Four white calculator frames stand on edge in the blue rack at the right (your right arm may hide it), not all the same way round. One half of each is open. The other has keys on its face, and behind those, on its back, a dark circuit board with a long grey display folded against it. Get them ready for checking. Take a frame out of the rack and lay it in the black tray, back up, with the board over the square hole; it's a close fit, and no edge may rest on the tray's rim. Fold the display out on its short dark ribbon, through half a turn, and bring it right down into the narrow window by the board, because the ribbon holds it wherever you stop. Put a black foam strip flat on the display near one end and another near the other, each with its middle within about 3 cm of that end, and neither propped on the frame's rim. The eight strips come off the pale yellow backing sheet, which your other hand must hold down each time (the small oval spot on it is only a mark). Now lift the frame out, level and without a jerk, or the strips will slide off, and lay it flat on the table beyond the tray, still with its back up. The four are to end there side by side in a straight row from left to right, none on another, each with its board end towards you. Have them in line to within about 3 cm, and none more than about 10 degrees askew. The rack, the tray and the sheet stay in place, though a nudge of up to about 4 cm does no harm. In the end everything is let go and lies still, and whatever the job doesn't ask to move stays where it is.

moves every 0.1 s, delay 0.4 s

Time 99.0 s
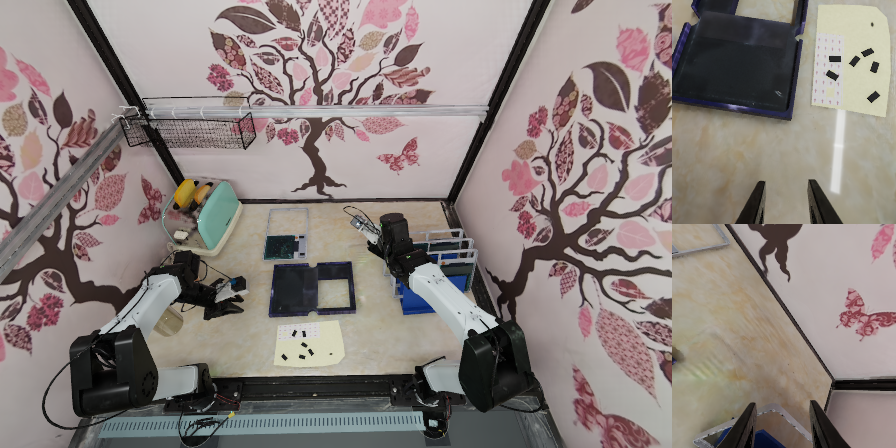C550 R536668383487552584553432550038 L428698336559580512520499402029

R526510472502484488500
R525514471502483487500
R524517471501483487500
R523518471501483486500
R522518472501483486500
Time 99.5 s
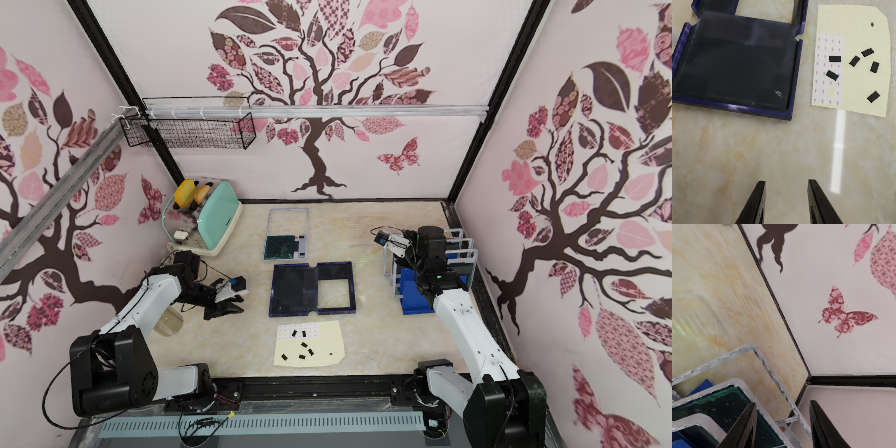C550 R553665374485545588538421548038 L428698336559580512520499402029

R520519473501483487500
R518520474501483488500
R513520477501483490500
R508519480501484492500
R502518483500486494500
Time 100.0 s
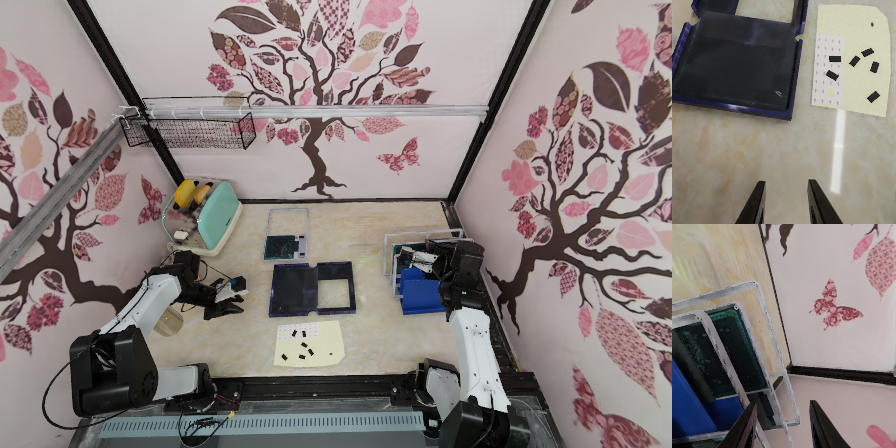C550 R571668365485544589514412546038 L428698336559580512520499402029

R495521491499488497500
R491523496498491500500
R490523499497493503500
R492518501498495503500
R494515502499496503500
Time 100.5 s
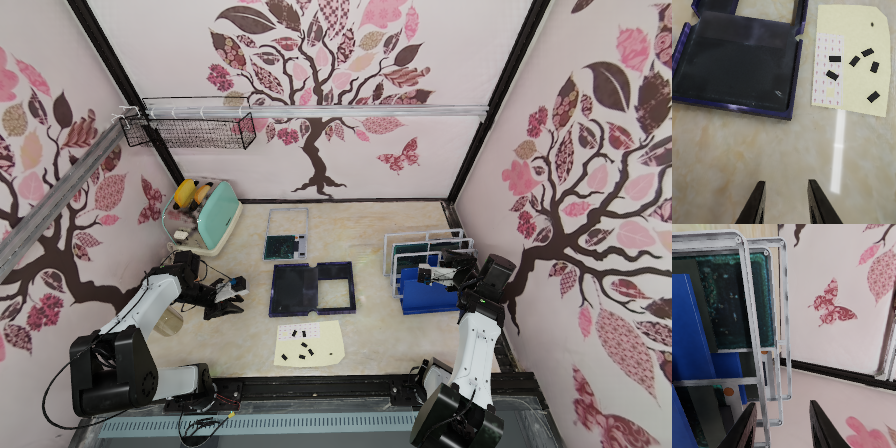C550 R578670360483542589498410543038 L428698336559580512520499402029

R494515502499497503500
R494516501499497503500
R493514500499497503500
R493511499499497503500
R492509498499497504500
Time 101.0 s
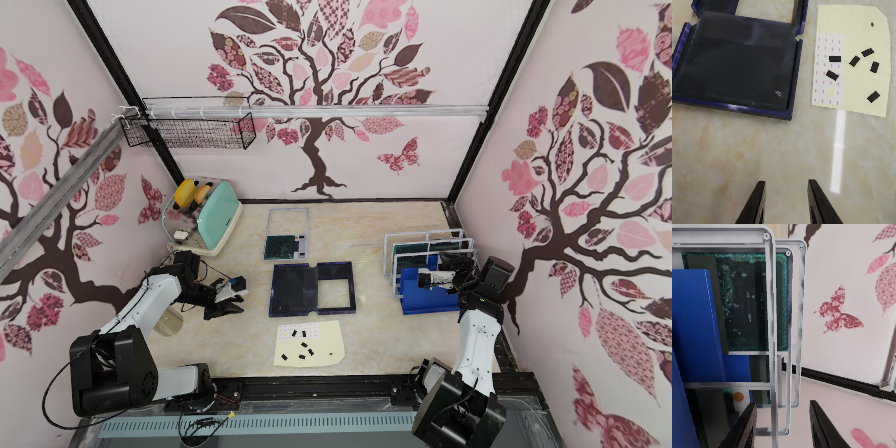C550 R578675361480544588495410544038 L428698336559580512520499402029

R492509497498497504500
R492510497498498504500
R491511496497498504500
R492509497498498504500
R495504498499499503500
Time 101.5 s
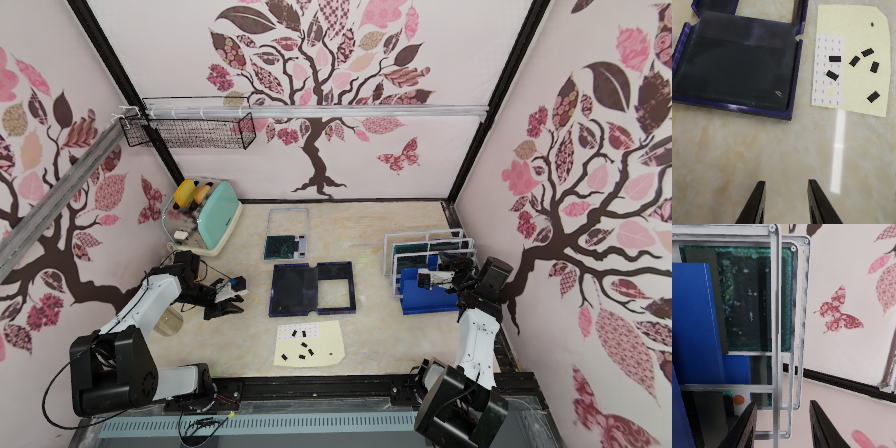C550 R579676362480543588494410542038 L428698336559580512520499402029

R498502499
hold
hold
hold
hold
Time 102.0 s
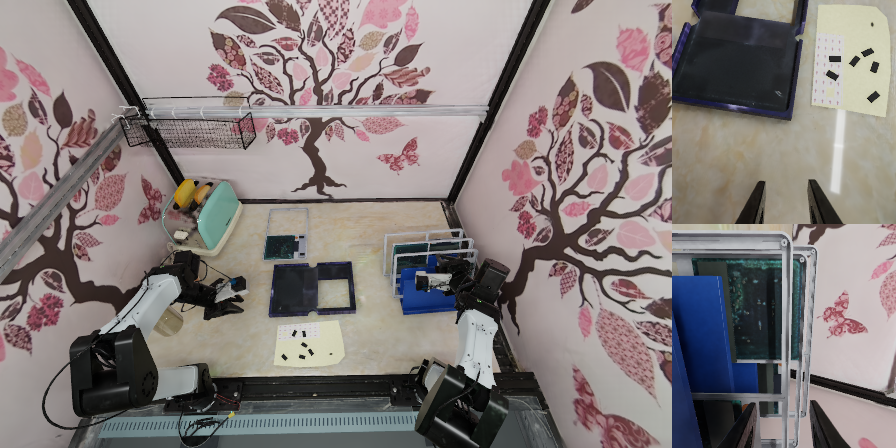C550 R577678362477544587495410544038 L428698336559580512520499402029

R502499504500495502500
R503498509500490504500
R503498515501491503500
R503495517503494500500
R500492511504496498500
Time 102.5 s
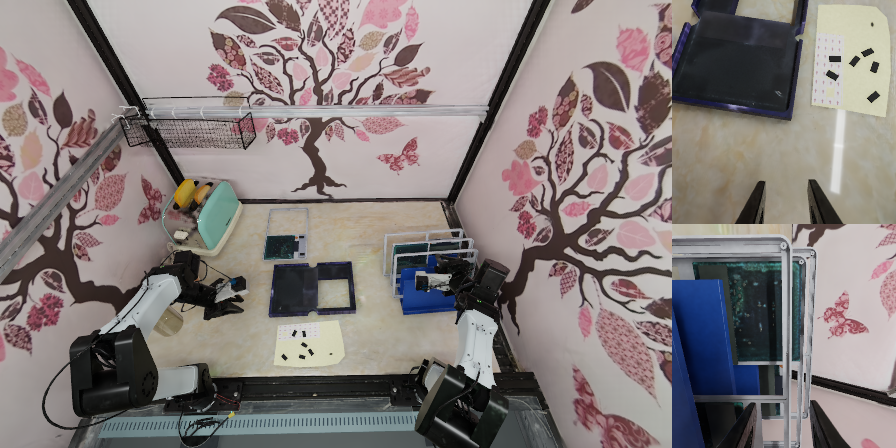C550 R576679362476544587497410544038 L428698336559580512520499402029

R501490513505498496500
R502492514504498497500
R502493513504499497500
R505494512503500497500
R505493512503501497500
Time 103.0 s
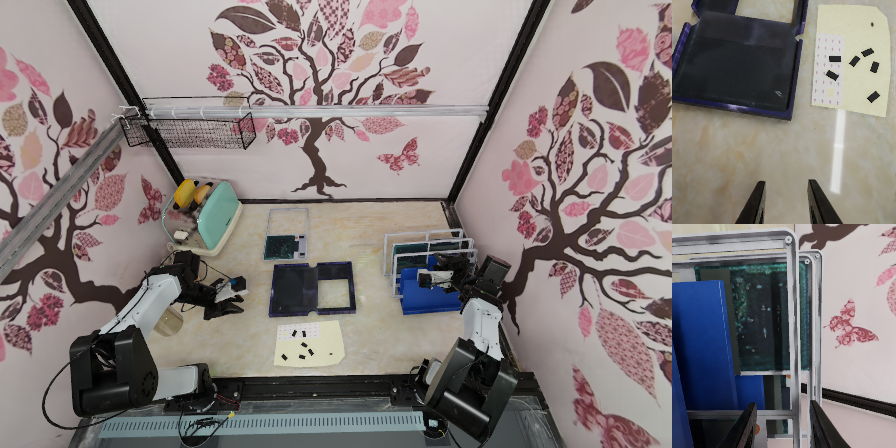C550 R577682365468544584499411546038 L428698336559580512520499402029

R505494510502501497500
R505495510502501498500
R506495509502502497500
R505496509502502497500
R504497508502502497500
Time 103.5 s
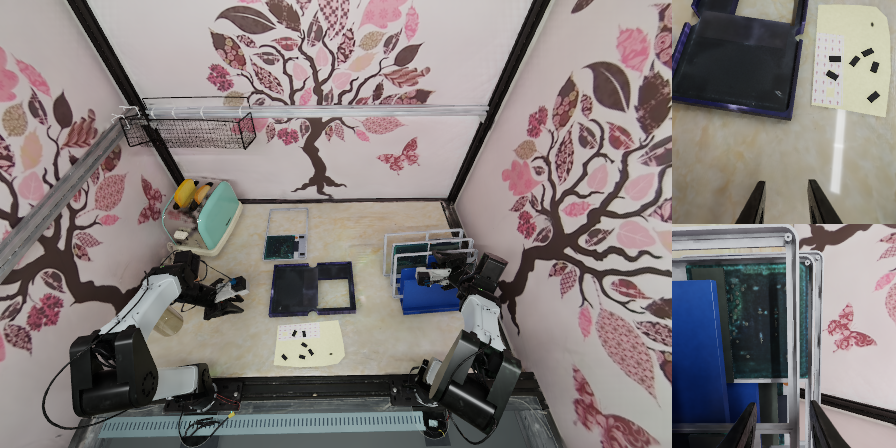C550 R576683368466543583498411545038 L428698336559580512520499402029

R505497507501502497500
R505498505501502498500
R505498504
R505498504
R505499503
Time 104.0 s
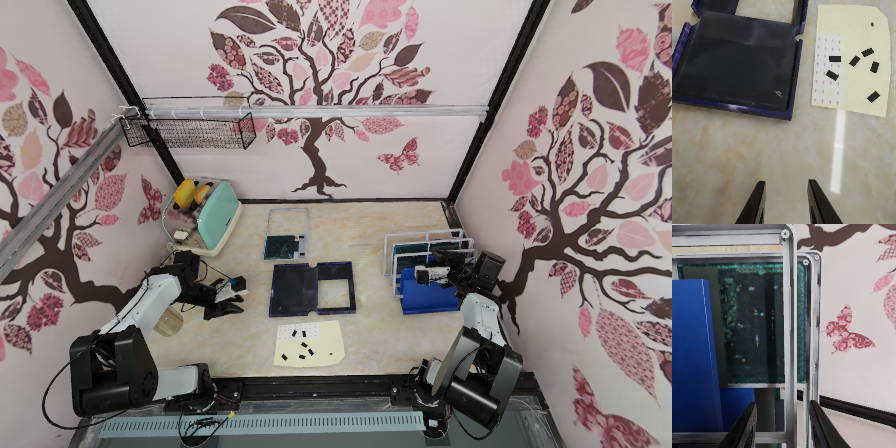C550 R576683370466542584497410544038 L428698336559580512520499402029

R504499503
R503498502
R502497502
R502497502
R501497502
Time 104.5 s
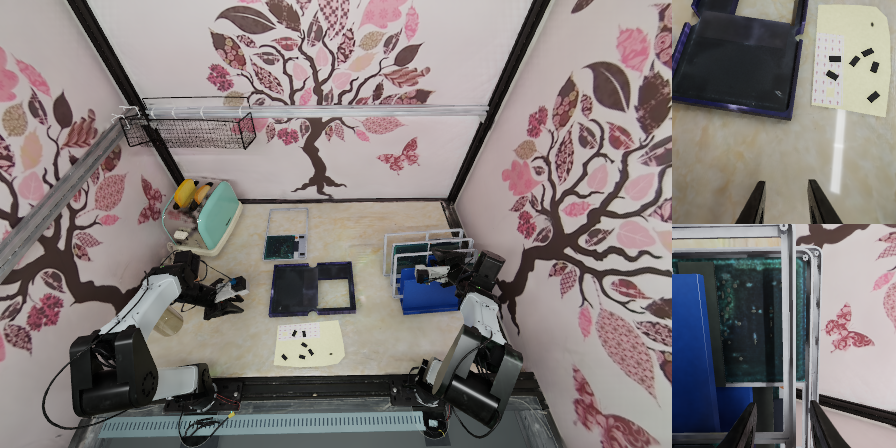C550 R576683370467542584497410544038 L428698336559580512520499402029

R500497501
hold
hold
hold
R500497501500500500463
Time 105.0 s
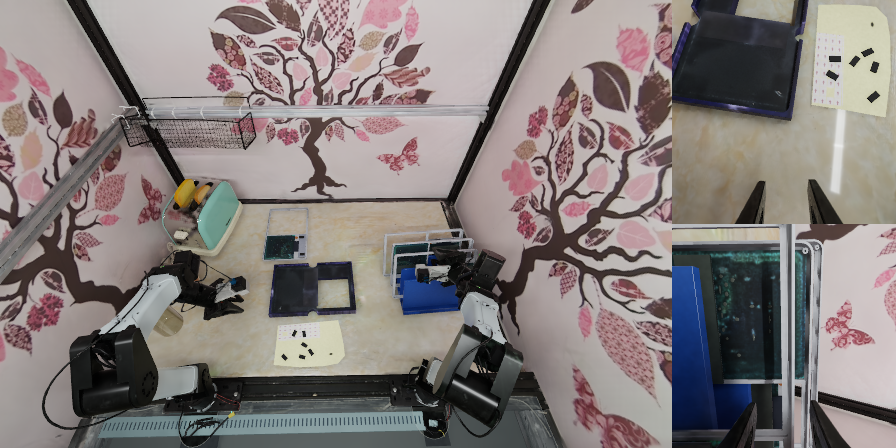C550 R577683371468542585497410543038 L428698336559580512520499402029

R500496501500500500463
R500496501500500500483
hold
R499495500
R499490501500500500495
R496474504
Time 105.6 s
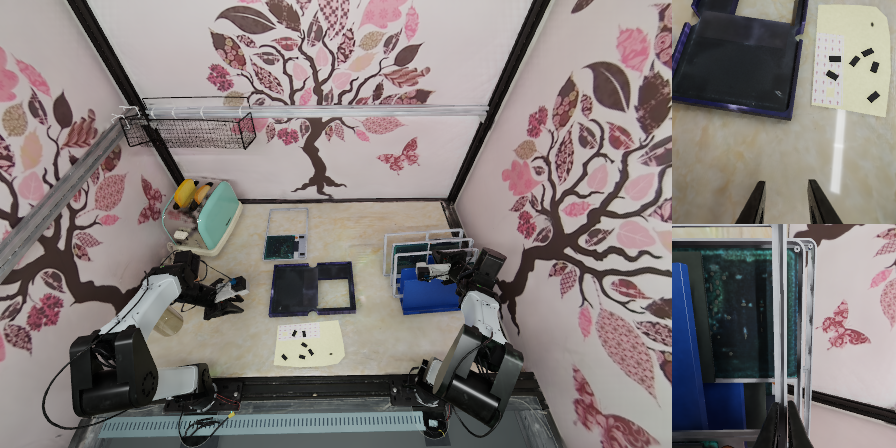C550 R577681371468542585496410543006 L428698336559580512520499402029

R494459506
R487445512
R481439516
R473444515497501500495
R471450512492502501495
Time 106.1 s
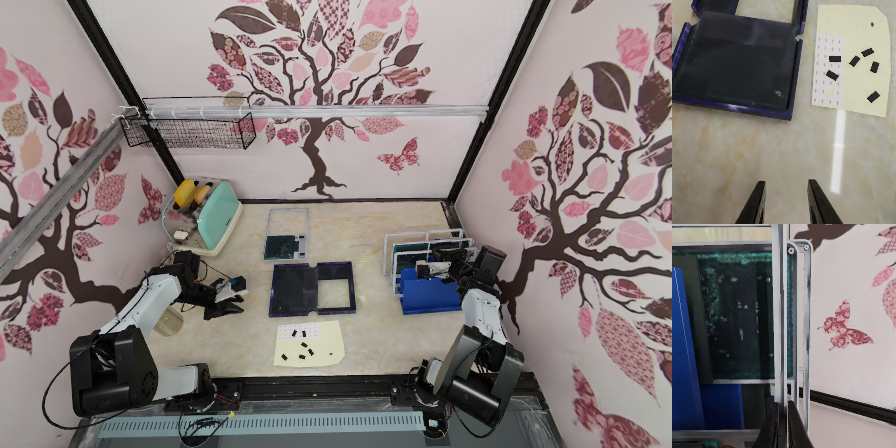C550 R576674374468542585496410544006 L428698336559580512520499402029

R469467504485504502495
R468484499479505502495
R475502494478506502495
R474512491476507501495
R472514489475507500495
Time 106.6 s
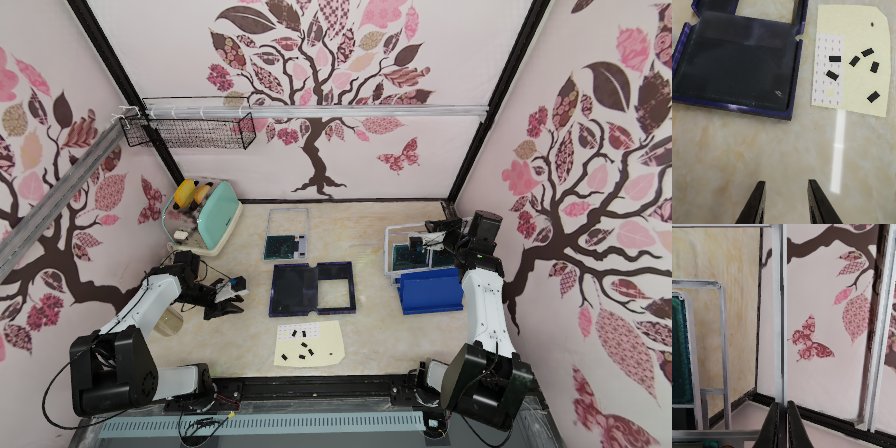C550 R564650381465542584493410542006 L428698336559580512520499402029

R473511491478506499495
R470513492480505499495
R471519492480506498495
R469523494479506497495
R479518495485505497495
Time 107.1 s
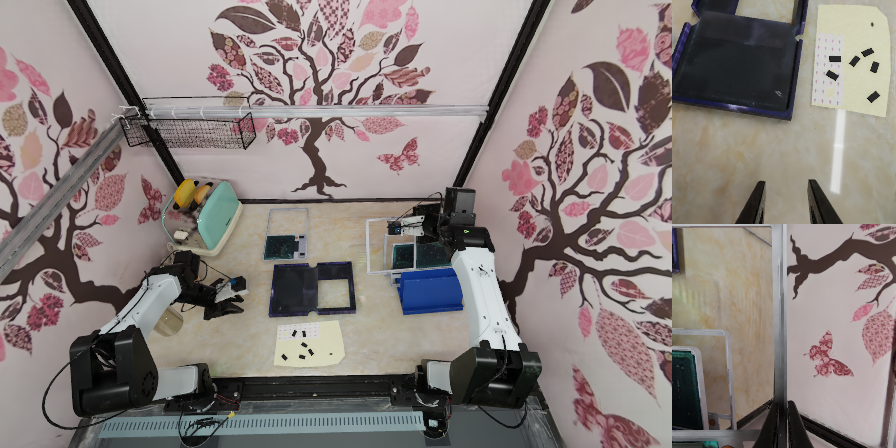C550 R548648380466561571494423563006 L428698336559580512520499402029

R481517496486506497495
R478517495486505497495
R469517498484504497495
R475516497487503498495
R477519496486504498495
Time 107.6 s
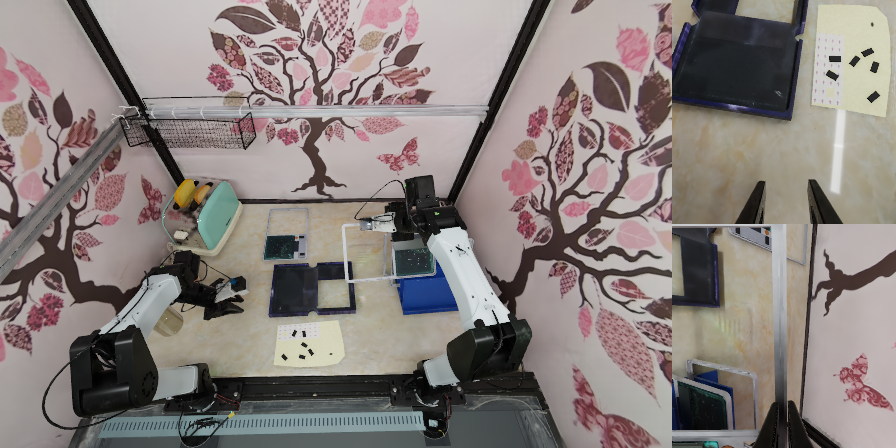C550 R535654379469576557494438578006 L428698336559580512520499402029

R477520494485505497495
R470520497484504497495
R476517495487503498495
R479522494486503497495
R480523493486503497495
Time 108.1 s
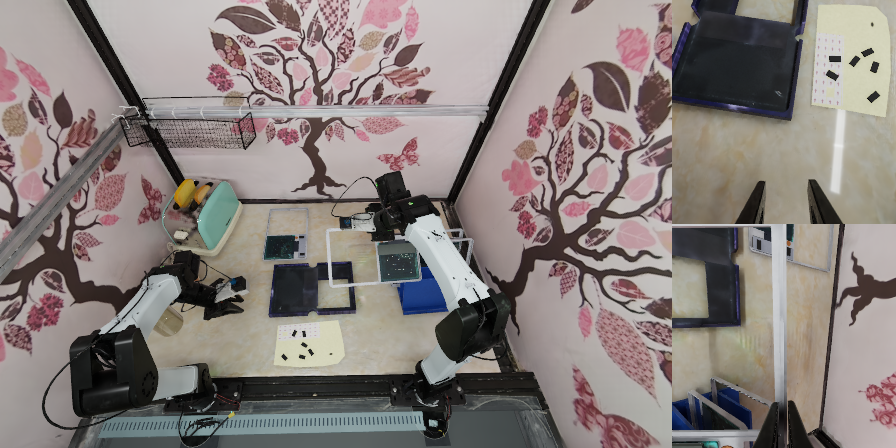C550 R522660380471584546494451587006 L428698336559580512520499402029

R474524496485503497495
R470531495485502497495
R471534494484502497495
R476532493485502497495
R477533494486502498495
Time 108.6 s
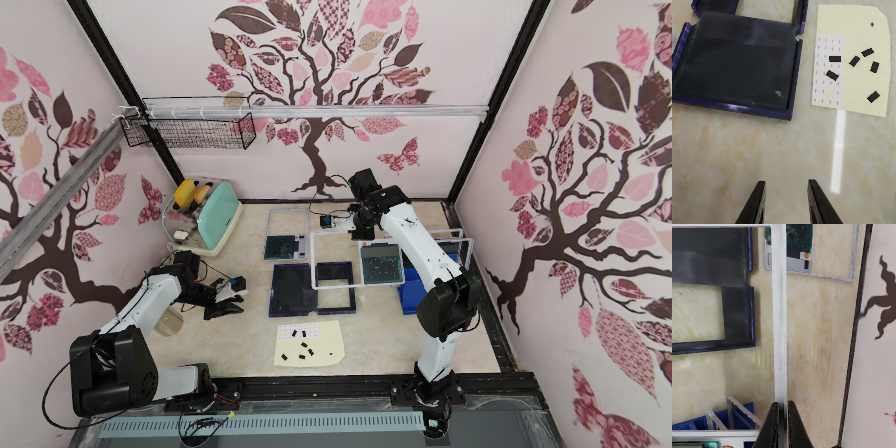C550 R509666381473590533494464593006 L428698336559580512520499402029

R476534494487502498495
R478533493488501499495
R478536494488501499495
R479538495489501500495
R480535496490501500495
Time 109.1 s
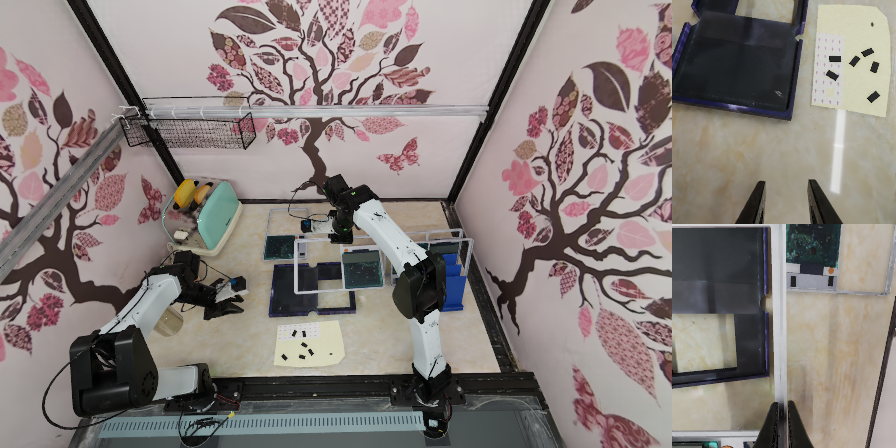C550 R497678382476595521494477597006 L428698336559580512520499402029

R479537497491501501495
R478535498491500502495
R479534498492500502495
R485524498493500502495
R488521496494500501495
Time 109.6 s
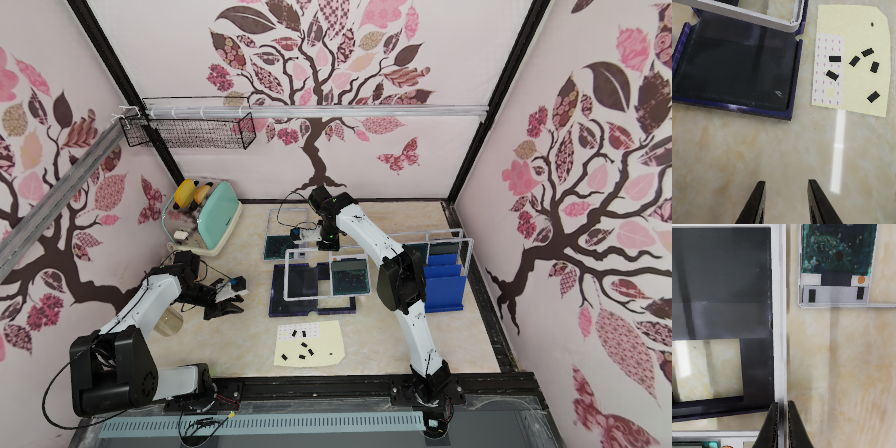C550 R488692382478597512495487599006 L428698336559580512520499402029

R489517496494500501495
R489517496494500501495
R490518495494499501495
R493518493493499500495
R495515493494499501495
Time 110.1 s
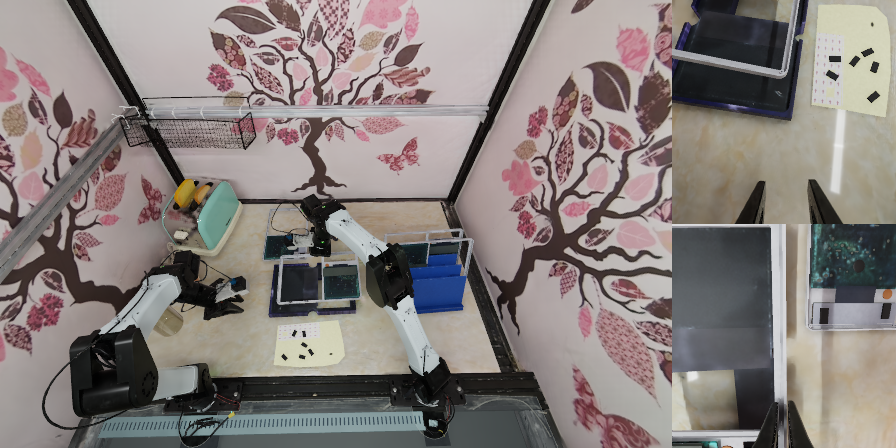C550 R482701383477597508496491599006 L428698336559580512520499402029

R495513493494500501495
R496513492494500500495
R495515492493500500495
R496515492494499500495
R498511491494499500495
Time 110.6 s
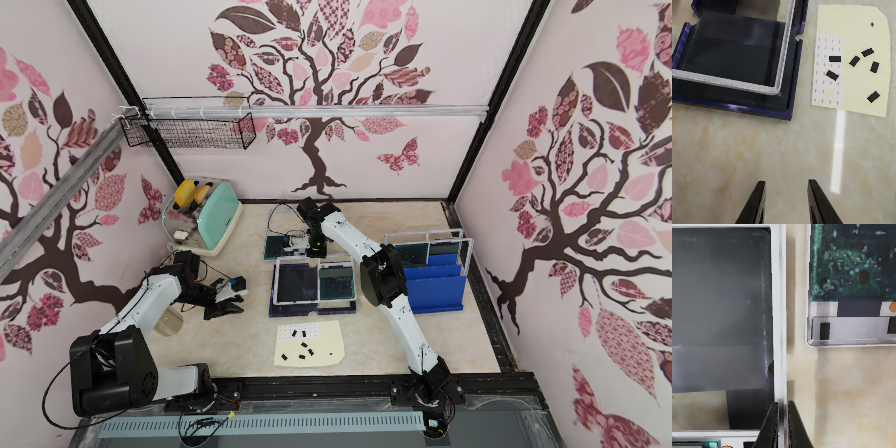C550 R479706384476597506496492600006 L428698336559580512520499402029

R500508490494499500495
R500507491494499500495
R501507491494499500495
R501507491495499500495
R501507492495499499495
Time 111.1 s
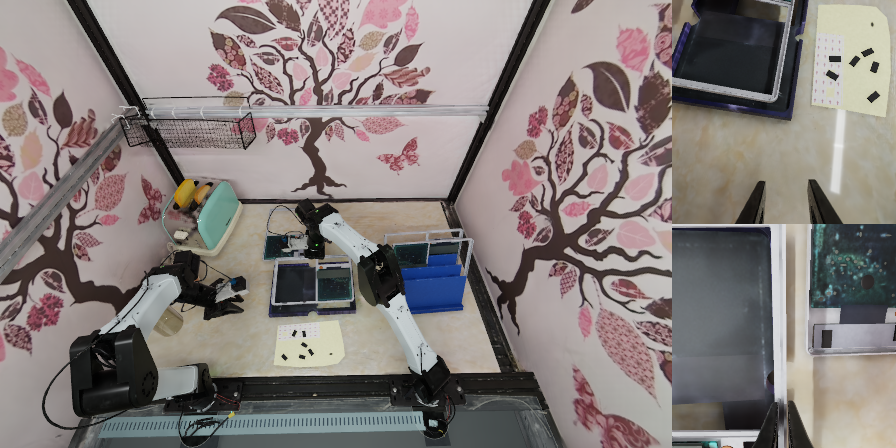C550 R477708385476597505496493600006 L428698336559580512520499402029

R502506493496500499495
R503505494497500498495
R502502496
R502501497
R501501498
hold
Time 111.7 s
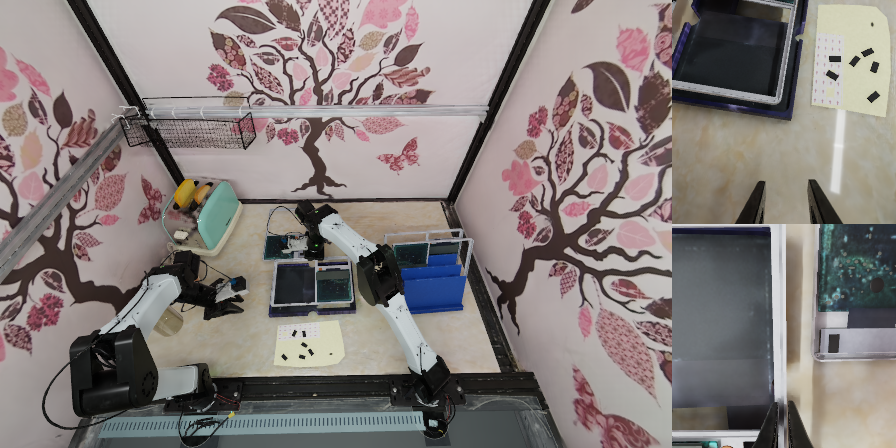C550 R477709383476597502495497600006 L428698336559580512520499402029

hold
hold
R501498501
R500497501
R500497501
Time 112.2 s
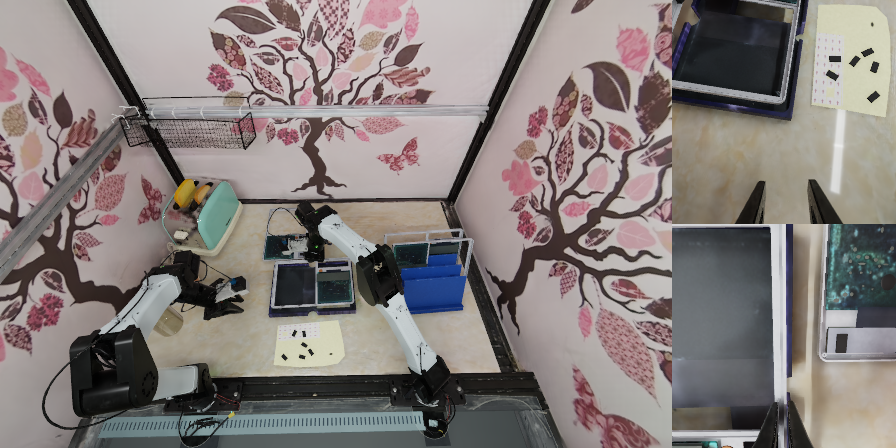C550 R477710382476597501495498600006 L428698336559580512520499402029

R500497501
R500497501
R500497501
R500497501
R500497501
R500497501
R500497502
R500498502
R499501501
R498503500
R498504500500499501495
R498505500
R498506501
R498508501
R498507502
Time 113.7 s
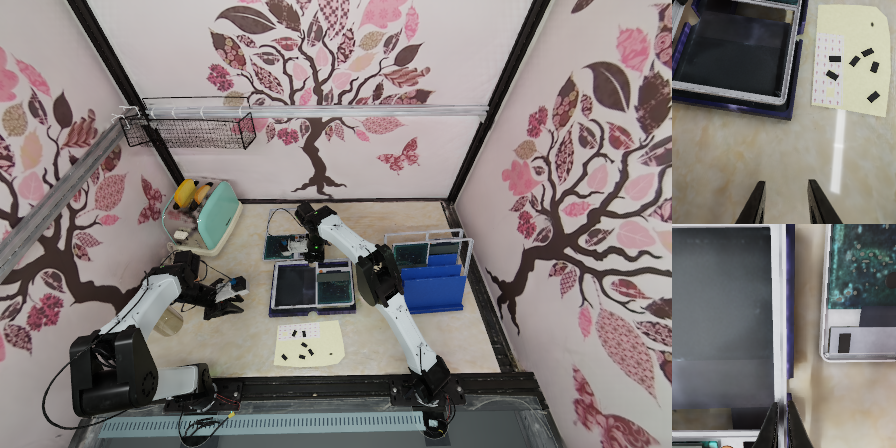C550 R477711382477597500495498600006 L428698336559580512520499402029

R497503503
R497501502
R498501502
R498501501
hold
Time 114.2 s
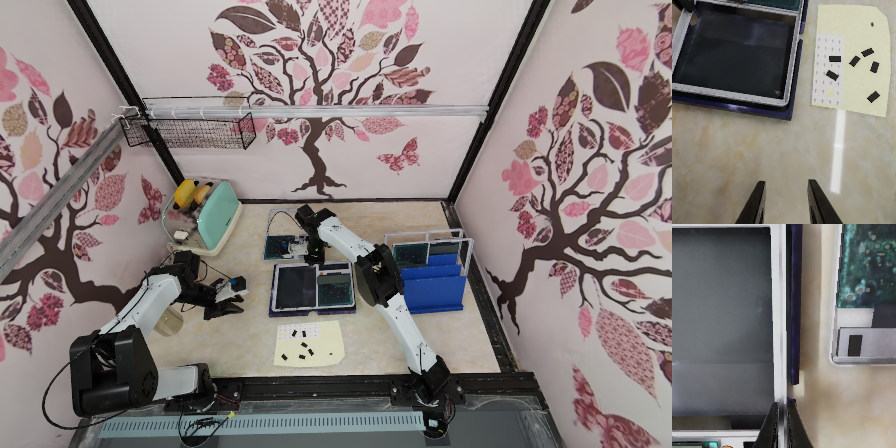C550 R477713381478597500495499600006 L428698336559580512520499402029

hold
hold
hold
hold
R500502500
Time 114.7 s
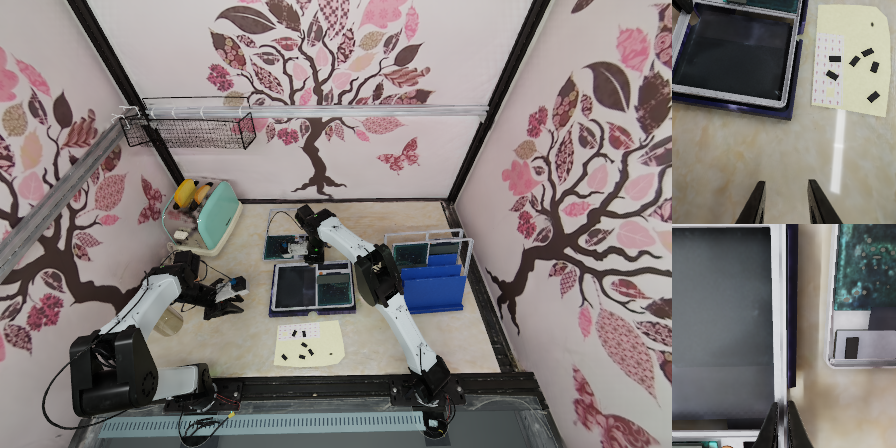C550 R477714382477597501495498600006 L428698336559580512520499402029

R500505499
R500507500
R499506501
R499503502
R499502501
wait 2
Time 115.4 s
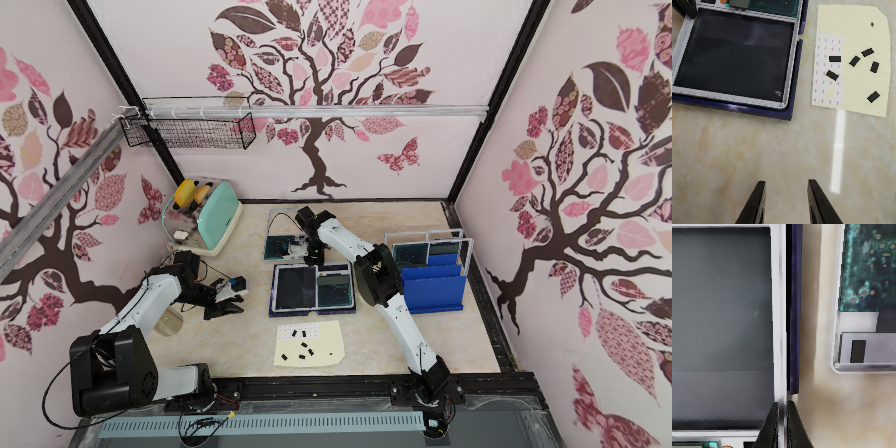C550 R477716382477597500495499600006 L428698336559580512520499402029

hold
R500499500500500500523 L500500500500500500515
R501499500500500500523 L500500500500500500515
R500497501500500500518 L500500500500500500509
R500495502
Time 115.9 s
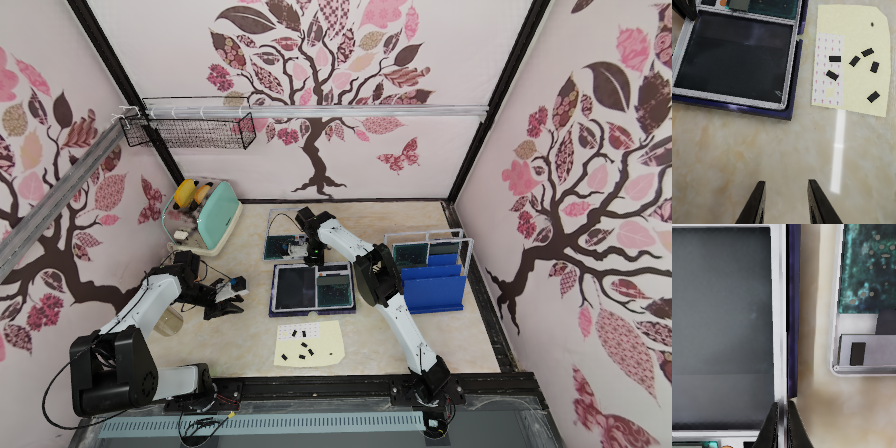C550 R476716382476597501495498600006 L428698336559580512520499402029

R499490502
R498486503
R499478503
R501474501
R504480493497504499500
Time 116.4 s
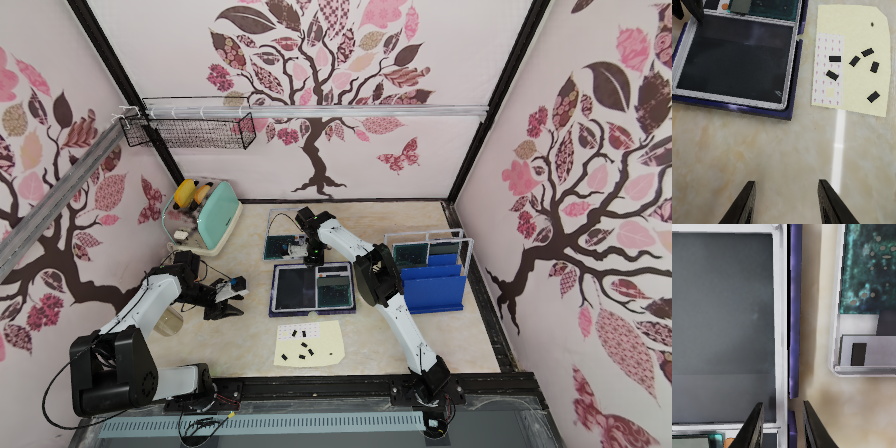C550 R476715382476597500495498600028 L428698336559580512520499402044

R507490484494508499500
R511501472490515501500
R511496468491520505500
R506488470494524509500
R499484477497526512500
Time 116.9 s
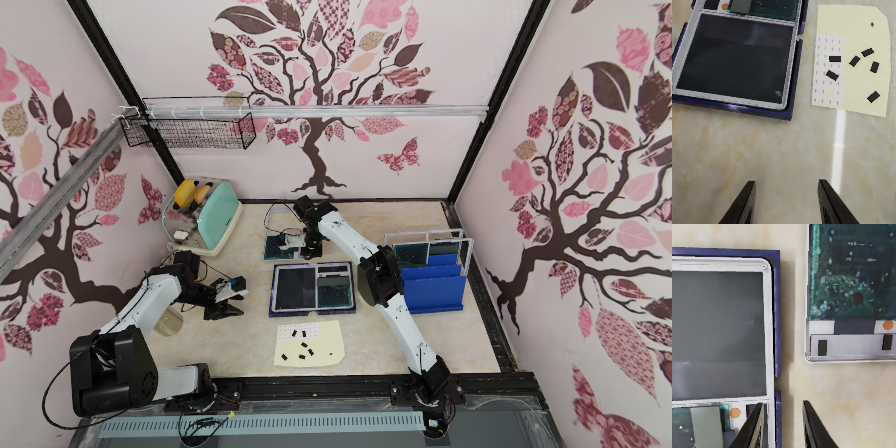C550 R476705383473596502496496600028 L428698336559580512520499402044

R495487480497527512500
R496493479495528512500
R497496477494528511500
R499496476494528511500
R498494476495528510500 L504500502
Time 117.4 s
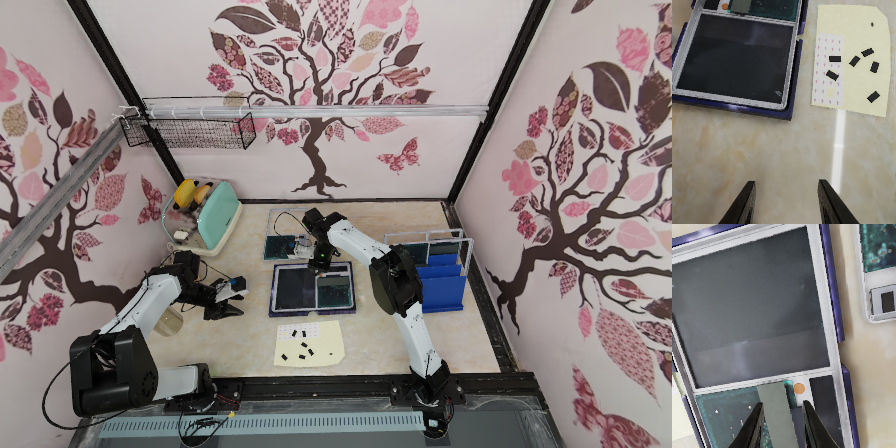C550 R483705367470595496521511597028 L428698336559580512520499402044

R498493476495529510500 L508500504500501499500
R498494476495529510500 L519501511
R500496476494529510500 L529502517501502499500
R500496480495527509500 L537503522501502498500
R499496483495525508500 L539502527
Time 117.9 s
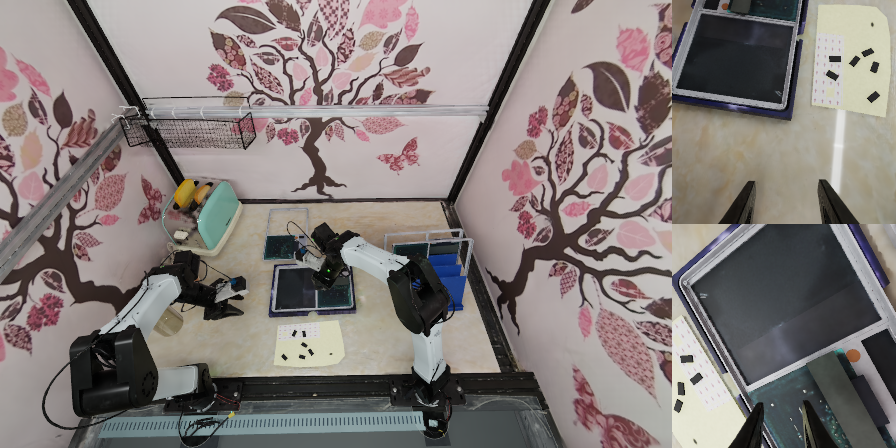C550 R486705352461592498549523584028 L429698336559580511520499402044

R498496487496522508500 L538500531502499498500
R499498487496521507500 L538499533503499497500
R501499486496521506500 L539499534504498498500
R501499484496521506500 L540500533504499498500
R499498493498516504500 L529499527504498498500
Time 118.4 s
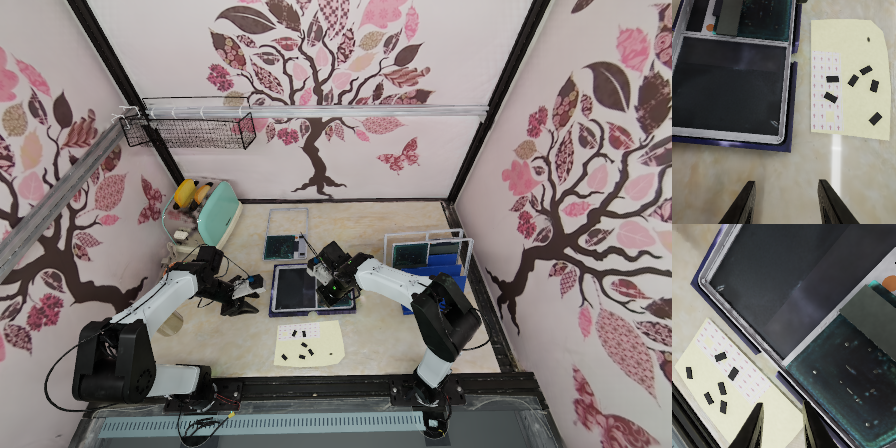C550 R489705340454589502569534564028 L443700340561579506513497401044

R500498494499516504500 L528498529504498498500
R501499494499518504500 L532499529504499498500
R505502487498519503500 L541500531504501498500
R502500494499516502500 L531500525504500499500
R502499496499517503500 L530500525504499499500
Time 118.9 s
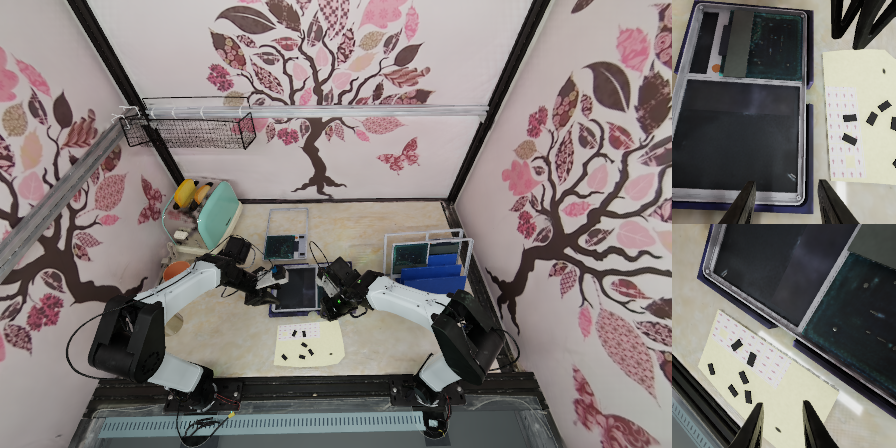C550 R491705331450587504577542548028 L455701347563578505512497401044

R503500494499518503500 L532499526504499499500
R506502487497520503500 L541500530504501498500
R503500494499516503500 L531500524504500498500
R501502498499516503500 L530501524504499498500
R501505500500515502500 L529502523504499499500
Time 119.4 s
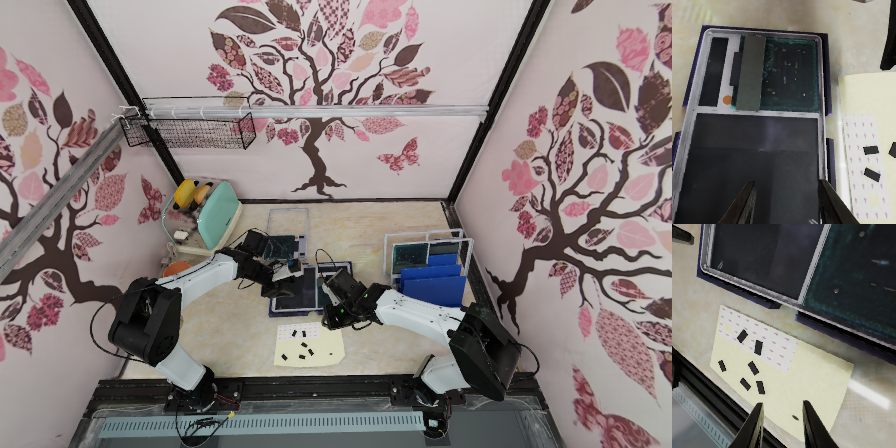C550 R494705323449586506582547532028 L468702354564577503509497400044

R502507498500514502500 L533502524504500499500
R501505499501513502500 L530503522504500499500
R499502505502511502500 L519501517504500499500
R498505508503509502500 L513504514503499499500
R497509510504507501500 L509507512503499499500
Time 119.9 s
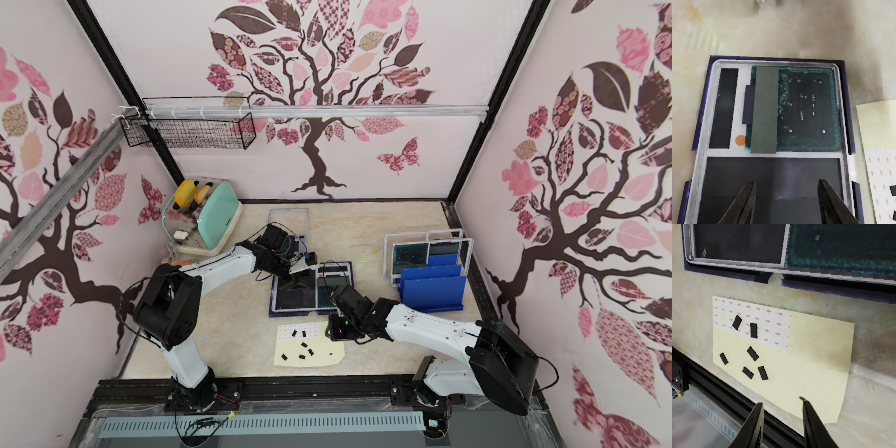C550 R496707316448585508585550518028 L480703360565576502506498400044

R498511510504506501500 L509510511503499499500
R497510510504505501500 L509510510503499499500
R496511510504504500500 L509509509504500499500
R497511510504504500500 L508510508503500499500
R497512509504504500500 L507511507
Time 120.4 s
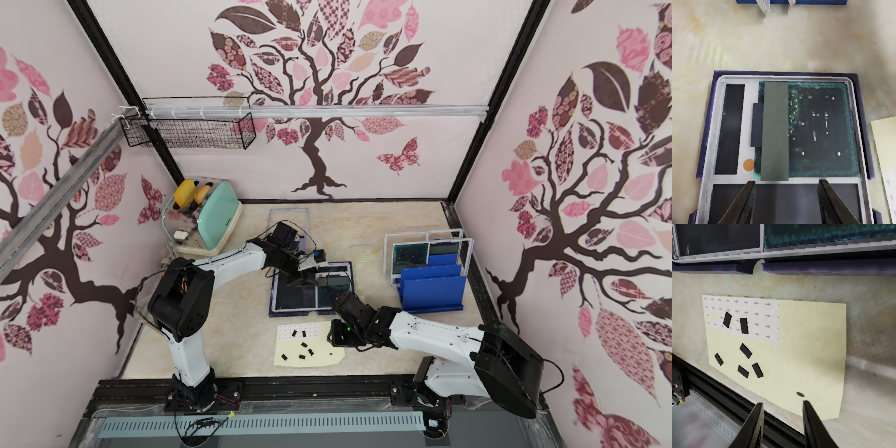C550 R497710314448585510585551511028 L484705363565576502506498400044

R497510509504504500500 L507512506
R497507509504504500500 L506510505
R497504510504504500500 L506508504
R498503510504503499500 L505506503
R498503509503503499500 L504506503
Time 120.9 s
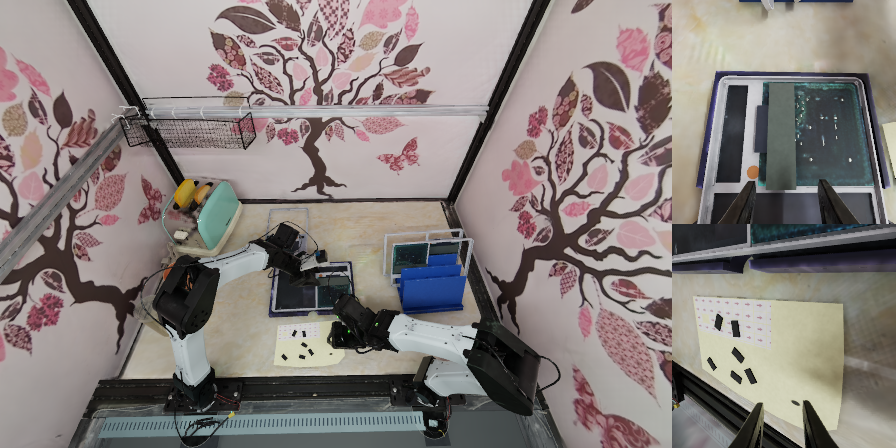C550 R497713314447584511585552511028 L485707364566575503506499400044

R499504509503503499500 L504507503
R499502508503503499500 L504507503
R499500506503502500500 L503506502
R499500503 L501504501
L500502501
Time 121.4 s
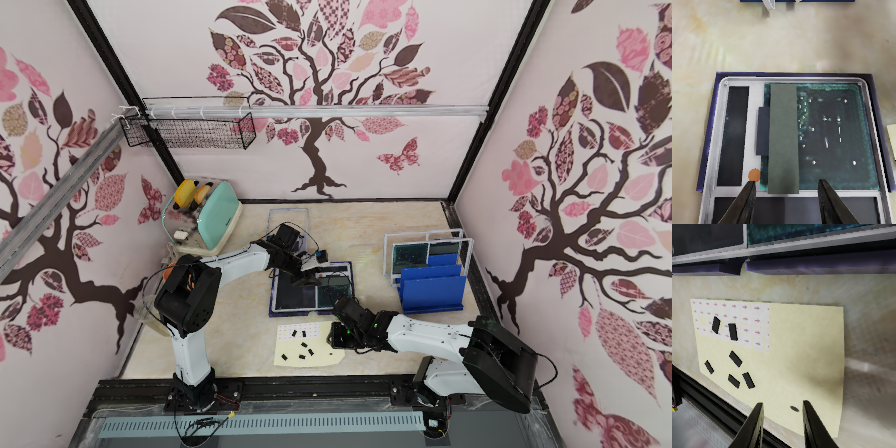C550 R496715315448584512585551510028 L486708365566575504506500400044

hold
hold
hold
hold
hold
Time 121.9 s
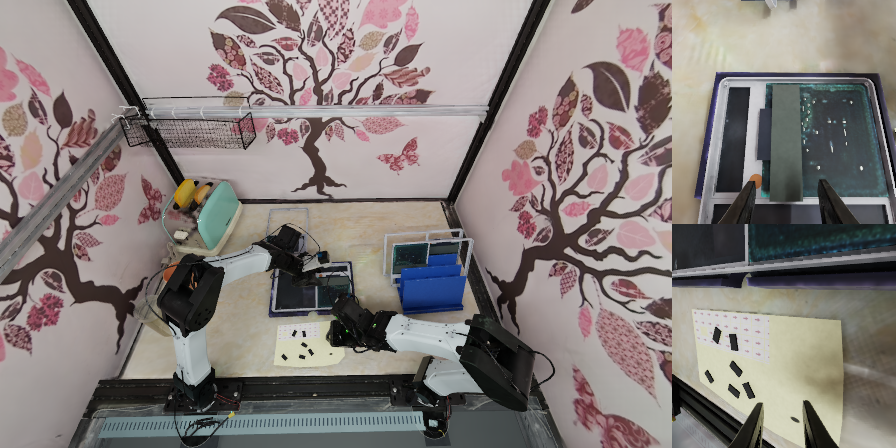C550 R496714317448584516585551510028 L486709365566575505506501400044

L500505499500500501500
L500509499501500502500
L500512500
L501509501
L501506502
L501505502
L501505501
L501506501
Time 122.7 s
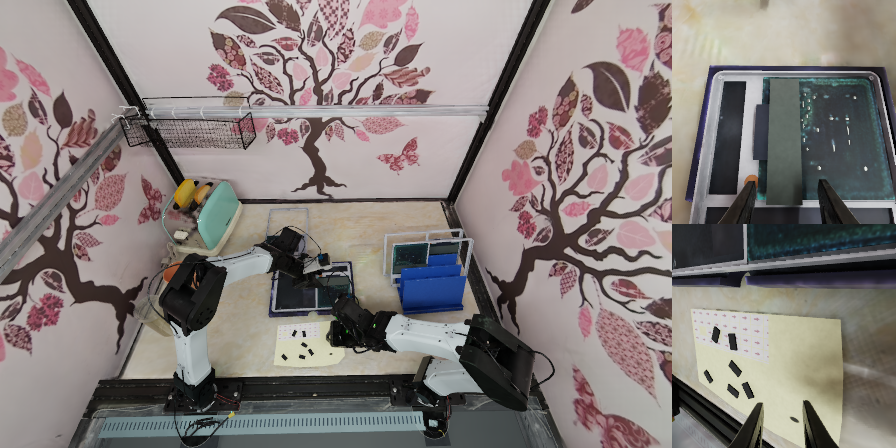C550 R496715317448584516585551510028 L486713365565576505506501400044

L501505501
L501503501
L501502501
hold
hold
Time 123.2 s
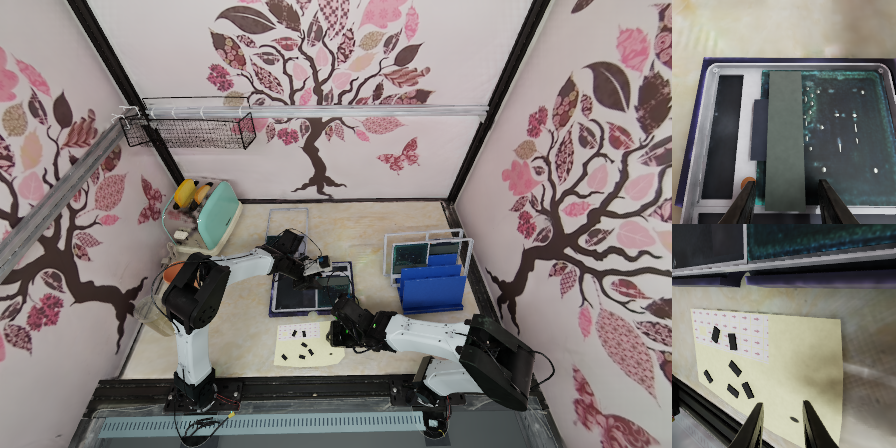C550 R496715317448584516585551510028 L486715365564576505506502400044

hold
hold
L500500500500500500482
L500500500500500500482
L500500500500500500489
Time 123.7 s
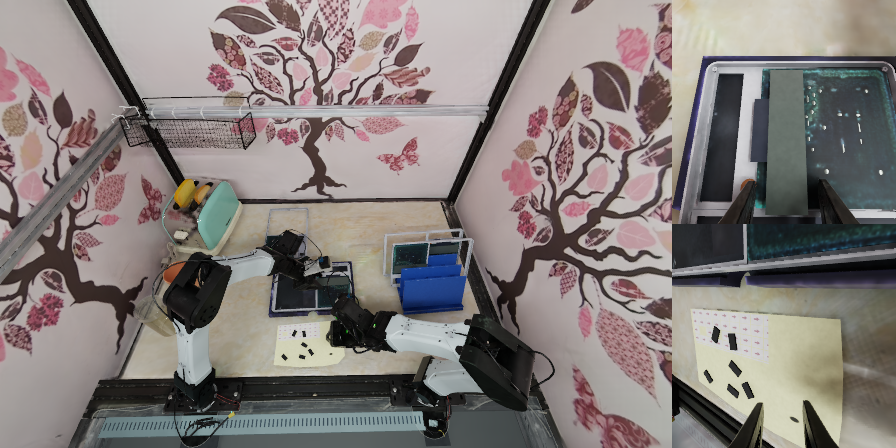C550 R496715317448584516585551510028 L486716365565576506506502400044

hold
hold
hold
L500499499492500500507
L500497498484500500500
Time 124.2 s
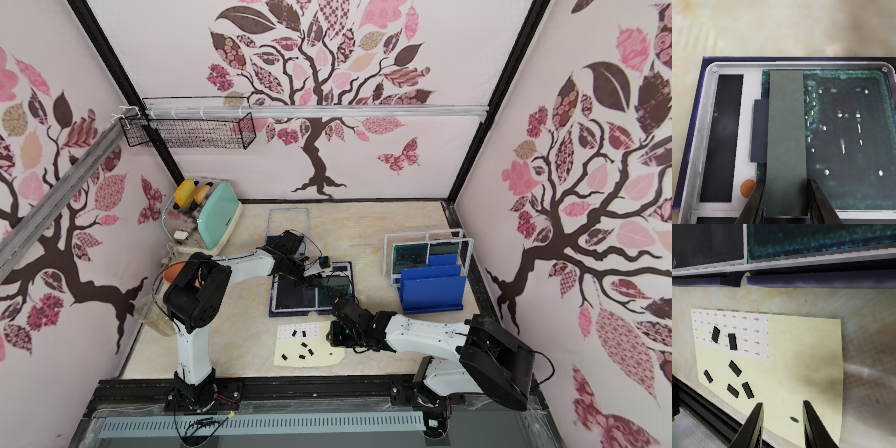C550 R496715317448584516585551510028 L486716365565576506506502400029

L500495498476500499500
L499494496472500498500
L498493496470500498500
L498493496469500498500
L498493496469500498500
L497493495469500498500
L496493496470500498500
